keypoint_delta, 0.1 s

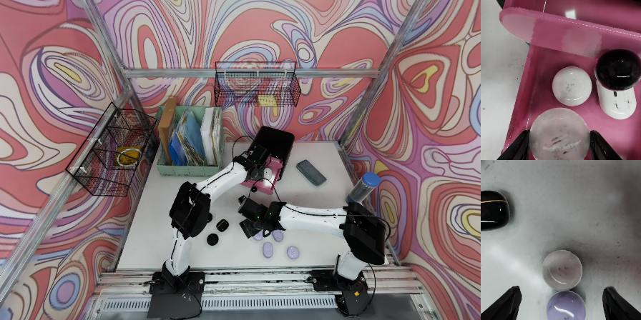R 44 815 332, -23 92 32, 81 0 58, 71. L 54 745 544, 10 83 54, 98 0 -18, 51. Camera 881, 0 77 64, 100 0 0

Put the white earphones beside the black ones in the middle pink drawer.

R499512502497500498505499503 L498512501483502501514501495
